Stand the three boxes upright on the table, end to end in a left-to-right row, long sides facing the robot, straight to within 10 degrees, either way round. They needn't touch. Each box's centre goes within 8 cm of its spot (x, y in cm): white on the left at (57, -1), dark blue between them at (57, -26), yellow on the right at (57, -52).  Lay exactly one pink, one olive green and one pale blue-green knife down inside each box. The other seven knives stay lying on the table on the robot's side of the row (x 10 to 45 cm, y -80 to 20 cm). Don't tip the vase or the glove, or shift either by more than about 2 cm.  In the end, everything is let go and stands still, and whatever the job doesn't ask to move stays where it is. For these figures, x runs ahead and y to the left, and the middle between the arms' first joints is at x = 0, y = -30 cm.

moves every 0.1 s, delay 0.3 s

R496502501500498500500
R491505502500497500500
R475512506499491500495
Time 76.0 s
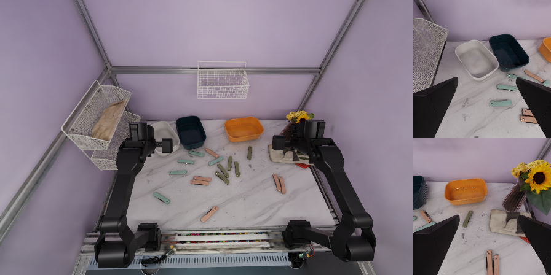C552 R591655376496562578600501505087 L443658372499566575600501500086

R462519510498486499495
R447527513497481498493
R438531515497478498500
R434532516497477498492
R435533516497477498500
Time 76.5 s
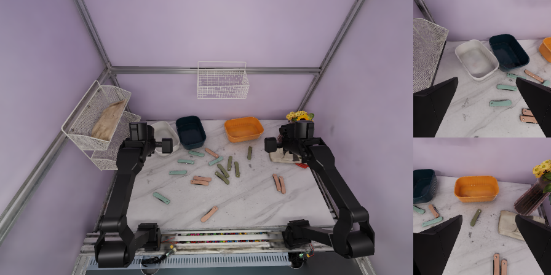C552 R580662379485564576598500519079 L443659372499566575600501500086

R435532516498476497492
R435531516498476497500
R434530516498476497492
R434531516498477497500
R434531516499477497492
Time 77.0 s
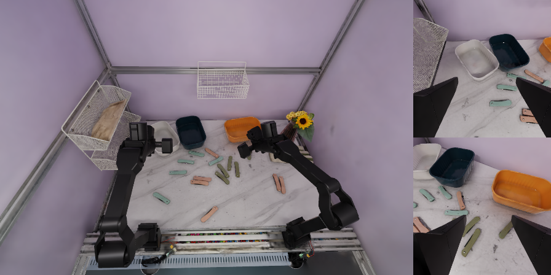C552 R544680387458569559580499560061 L443659372499566575600501500086

R435531516499477496500
R436529516500476496492
R436528516500477496500
R444526514500480497494
R452523511500483497500
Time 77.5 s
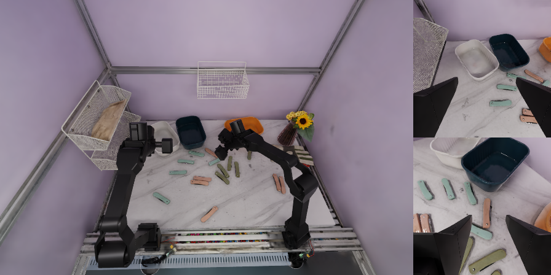C552 R515695393444573538553497584049 L443659372499566575600501500086

R470514508501488499500
R483506505501493499500
R494504502
R498500501
hold
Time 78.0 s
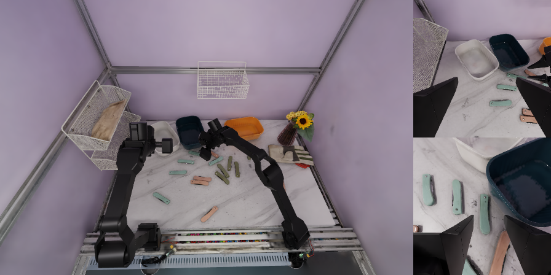C552 R491707398438576520525496597041 L443659372499566575600501500086

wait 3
R500501499499500499500
R501504498
R500511498498500498500
R500518499497500497500
R500523500498500498500
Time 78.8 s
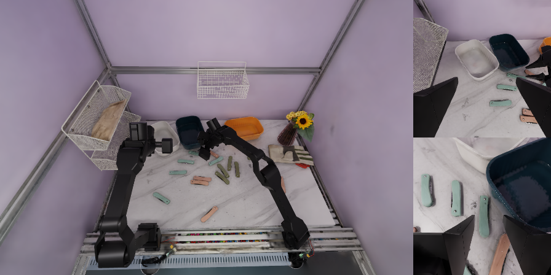C552 R491708398439577519525496597041 L443659372499566575600501500086

R501527500498500498500
R499525500498500498500
R500521501
R499513501
R500508500
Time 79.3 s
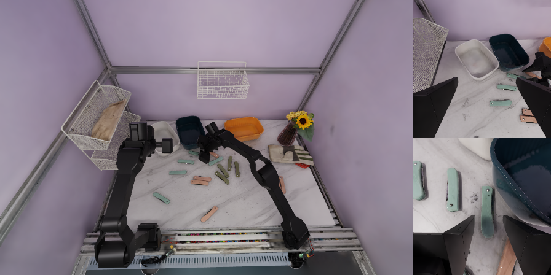C552 R491718398442580516525499597041 L443659372499566575600501500086

R500503500499500500460
R500501500499500500460
R500500500500500500474
R500500500500500500483
R501497498500500500483
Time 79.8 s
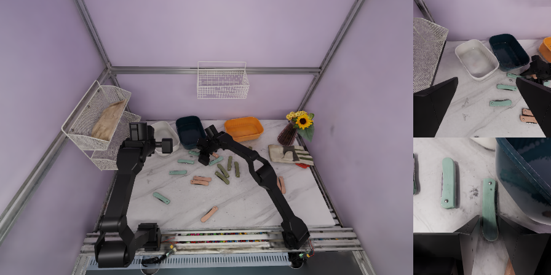C552 R491722398442580515525500597018 L443659372499566575600501500086

R501492498500500500483
R501479494
R500464492
R499459488501500501490
R501459490
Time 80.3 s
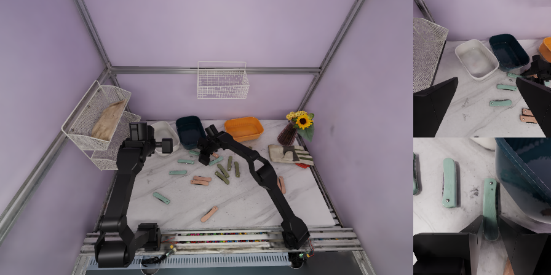C552 R491721397442580515525500597018 L443659372499566575600501500086

R501472492501500501490
R501482496
R500493498
hold
hold
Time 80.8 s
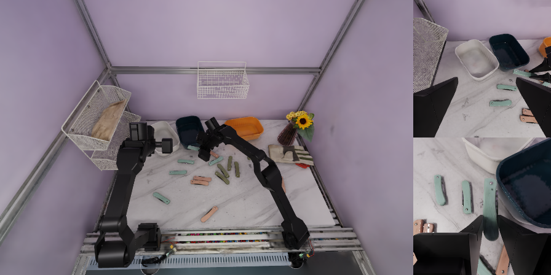C552 R491703393441579516525499597018 L443659372499566575600501500086

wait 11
R504497503501502501490
R509494505502503502490
R525494515502510502490
R539498523500515501490
R554501531499521500490
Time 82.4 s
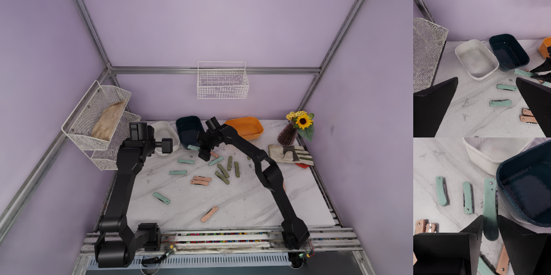C552 R492701393440578518526498596018 L443659372499566575600501500086

R562500536500524500490
R567499538500525500490
R567500537499525500490
R567499537499525501490
R567500537499525501490
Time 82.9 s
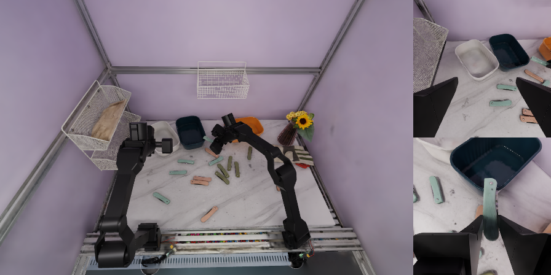C552 R518701409450578538558498581018 L443659372499566575600501500086

R568499537500525501490
R566499537500525500490
R565503536499525500490
R564507535498524500490
R552518528496519500490
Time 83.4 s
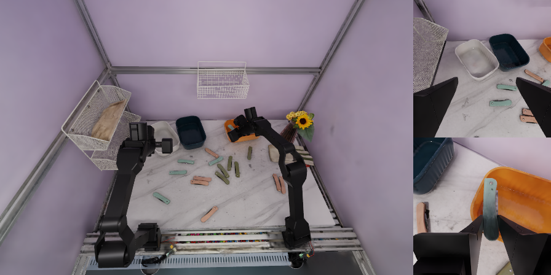C552 R552700427470578555587499549018 L443659372499567575600501500086

R539526521495515500490
R521529511495508499490
R509527506495504499490
R502518502496501499490
R501510501
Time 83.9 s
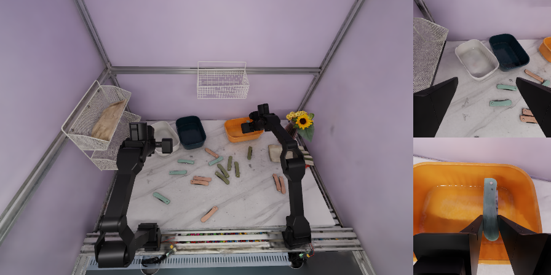C552 R574708439487582556598500522018 L443659372499567575600501500086

R501504501499500500518
R500501500500500500518
R500500500500500500517
hold
R496494498501499500500
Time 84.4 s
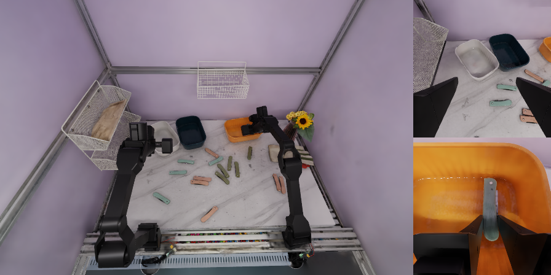C552 R575715440489584553598500520028 L443659372499566575600501500086

R491490495502497500500
R472477484503491500500
R456466475505487500500
R440470467503482499500
R433479462501480499500
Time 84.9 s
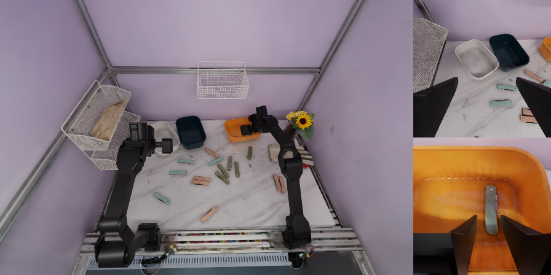C552 R572712438487584553597500523034 L443659372499566575600501500086

R431491460498479498505
R430498460497480497505
R431502461497480496500
R431503460497479496500
R439509465496481495500
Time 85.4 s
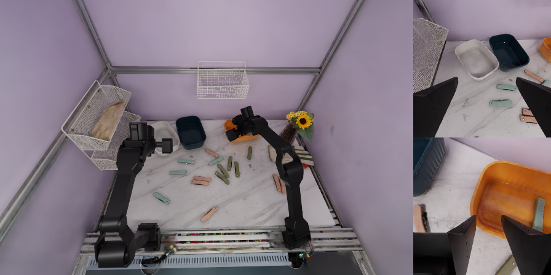C552 R538702419471583547583498555039 L443659372499566575600501500086

R447518469494484495500
R465516480495490496500
R480511488497494498500
R493505497
R497501499
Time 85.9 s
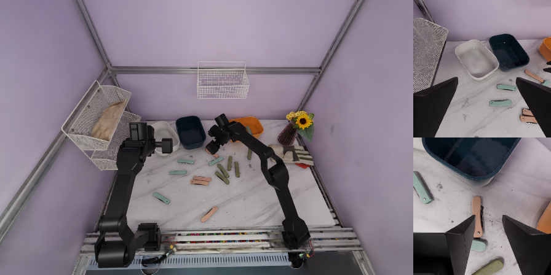C552 R510707402465589530563498577039 L443659372499566575600501500086

hold
hold
hold
R500502500
R500504499500500499500
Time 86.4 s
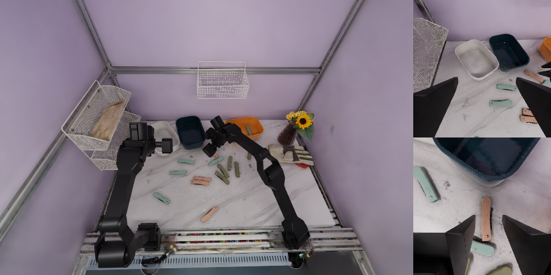C552 R509708401466589529562499578039 L443659372499566575600501500086

R501511499499500498500
R500514500498500498500
R500523500497500497500
R500526500497500497500
R500522501497500498500
R501520501497500498500
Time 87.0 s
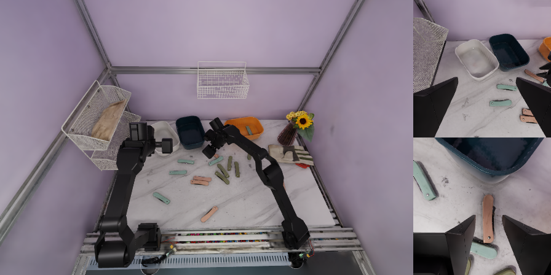C552 R508712401467590527562499579039 L443659372499567575600501500086

R501512500
R500506500
R499502500500500500462
R500501501500500500462
R499500500500500500477
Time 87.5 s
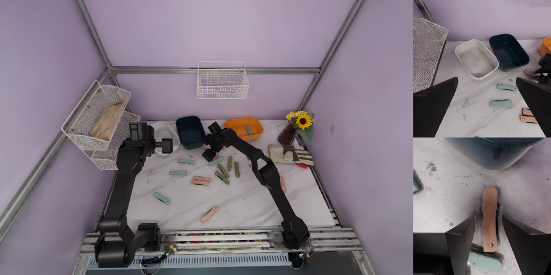C552 R509722401470593523562500579039 L443659372499566575600501500086

R500500500500500500483
R501496500500500500483
R500493499501500501483
R500477499503500502490
R500464499504500503490
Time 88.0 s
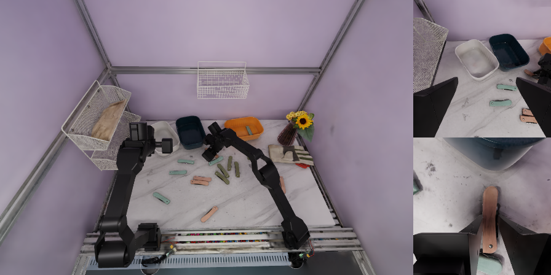C552 R508722401470593523562500579019 L443659372499566575600501500086

R499456500505500504490
R501458500505500504490
R500471500504500503490
R500482501502500502490
R499493500
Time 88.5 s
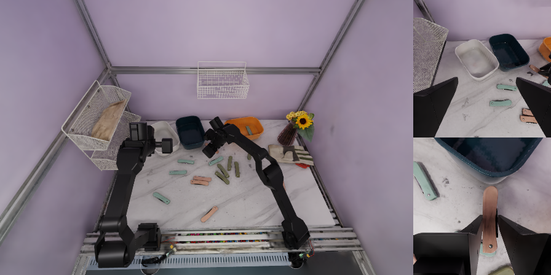C552 R508706401466589529562498579019 L443659372499566575600501500086

R500497500
hold
hold
hold
hold
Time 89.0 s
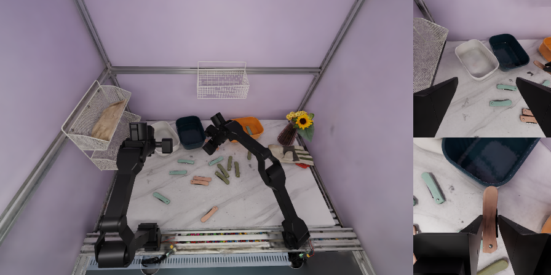C552 R508702401465588530562498579019 L443659372499566575600501500086

R503495503502501501490 L503503502499502501500
R508490506503503502490 L505505504498504501500
R522485516504508504490 L516513512494512504493
R533481525505513506490 L524520519490518507493
R547489535505518506490 L534529527487525511489
R554495540505520505490 L539534531486528513495
R559500543504521505490 L543536533488530516485
R560499544504522505490 L542537533489530518500
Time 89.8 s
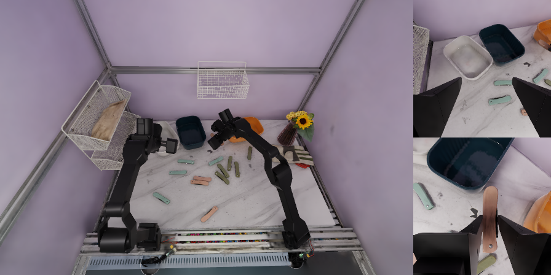C552 R518696409464584540571497570018 L450665377508574567598507481075

R559502543504522504490 L542536534491530519485
R557505542504521503490 L542535535493529520500
R549513537503518502490 L542534535496527520485
R541521530501515502490 L541535534498526520500
R524530519498510501490 L534530530500523518488
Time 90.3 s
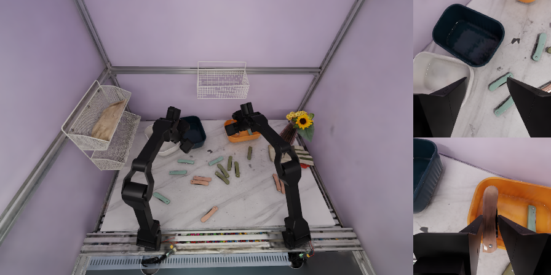C552 R550696432478577559593500536018 L472686396513590541566523428044

R513534510496505499490 L529525525501519515500
R504531503496502499490 L518515516502512509494
R500526502497500499490 L511508508501507505500
R501517501 L504503503501502502500
R499509500498500499490
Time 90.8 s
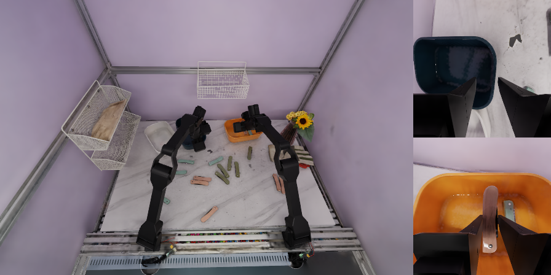C552 R561710441487579560598501521018 L488700409502593537527535410036

R500504500499500500518
R500501500500500500518
R500500500500500500516
hold
R500496500
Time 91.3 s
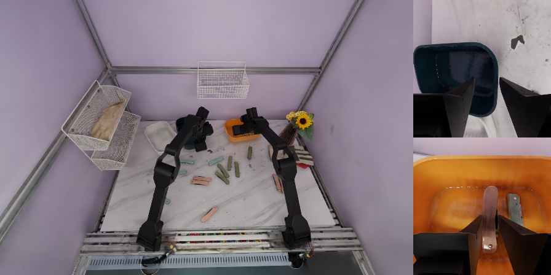C552 R561715441488581558598500520038 L489701410501593537525536410036

R500493499501500500500
R501482491501503500500
R503471484501505500500
R505471467497511500500
R508475453493515500500
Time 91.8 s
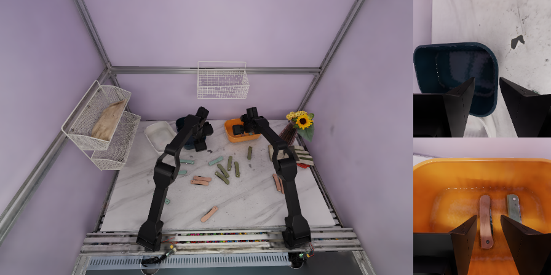C552 R562712440488580559598500520034 L489701410501593537525536410036

R510490440488520501506
R510501434485522501506
R509515441485520501505
R508520451488516502500
R506516470493510502500
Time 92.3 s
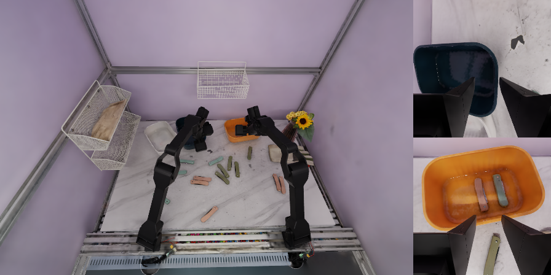C552 R565701420501586551600501496039 L489701410501593537525536410036

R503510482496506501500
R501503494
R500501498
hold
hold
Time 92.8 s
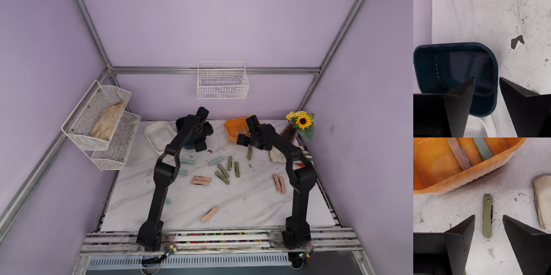C552 R568707402509593536597500475041 L489701410501593537525536410036

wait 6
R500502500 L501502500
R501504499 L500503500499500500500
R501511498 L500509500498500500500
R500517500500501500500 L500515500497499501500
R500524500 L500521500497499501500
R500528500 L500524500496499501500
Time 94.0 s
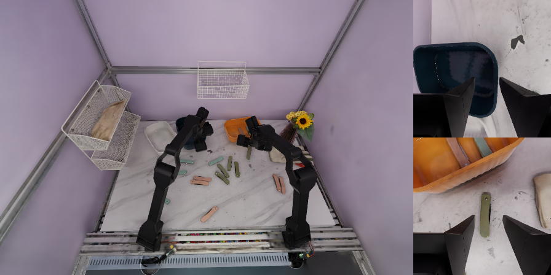C552 R568708402509593536597500475041 L489701410501593537525536410036

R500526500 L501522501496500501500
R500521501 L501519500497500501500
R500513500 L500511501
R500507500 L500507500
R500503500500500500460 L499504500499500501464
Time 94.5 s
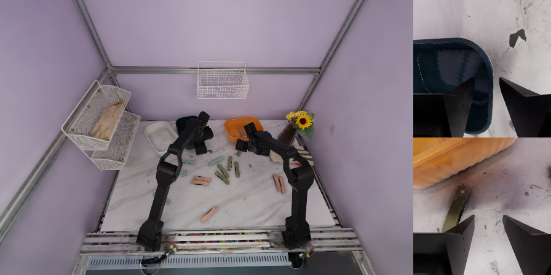C552 R568721402509593537597500474041 L489712409499595531525530408036

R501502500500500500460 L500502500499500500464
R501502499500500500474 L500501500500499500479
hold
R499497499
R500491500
